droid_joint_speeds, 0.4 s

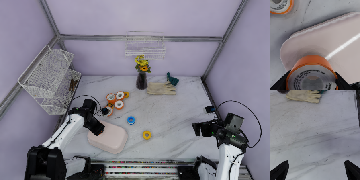R joints -31 39 43 -55 -27 -31, 208 -333 191, 69 12 -71, 17 -98 0, 95. L joints -5 69 47 -57 6 32, 220 264 97, 16 -13 -98, -62 -78 0, 67. Camera -139 36 880, 65 0 -76, 1 -100 0

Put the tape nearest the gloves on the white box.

[0.00, 0.00, 0.00, 0.00, 0.00, 0.00, 0.00, 0.01, 0.00, 0.01, 0.00, 0.00, 0.01, 0.42]
